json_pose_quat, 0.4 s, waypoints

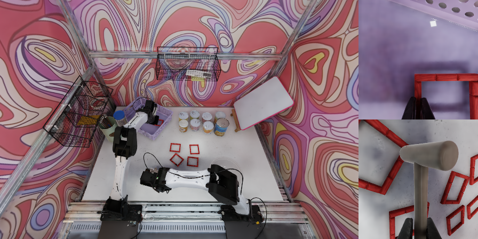R 175 74 58, 50 -6 -86, 81 -30 50, 12. L 579 203 30, 46 -7 -89, -20 -98 -3, 7. Camera -101 17 896, 63 0 -78, 0 -100 1
{"right": {"position": [0.175, 0.074, 0.058], "rotation": [0.180, 0.782, 0.565, 0.192], "gripper": 0.012}, "left": {"position": [0.579, 0.203, 0.030], "rotation": [0.011, 0.966, -0.100, 0.238], "gripper": 0.007}}

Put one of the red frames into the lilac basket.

{"right": {"position": [0.177, 0.069, 0.052], "rotation": [0.182, 0.784, 0.563, 0.186], "gripper": 0.000}, "left": {"position": [0.584, 0.200, 0.026], "rotation": [0.026, 0.963, -0.109, 0.246], "gripper": 0.000}}
